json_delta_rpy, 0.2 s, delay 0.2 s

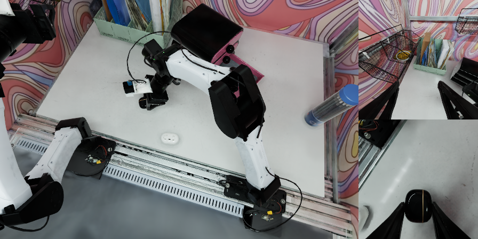R 208 140 49, -28 41 -86, 85 52 -3, 47. L 198 362 387, 93 23 -27, 24 -97 0, 72. Camera -96 -66 696, 38 10 -92, 28 -96 0

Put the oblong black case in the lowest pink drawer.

{"right": {"position": {"x": 1.2, "y": -17.3, "z": 11.9}, "rotation": {"roll": -2.1, "pitch": -0.2, "yaw": -7.4}, "grip": 0.24}}
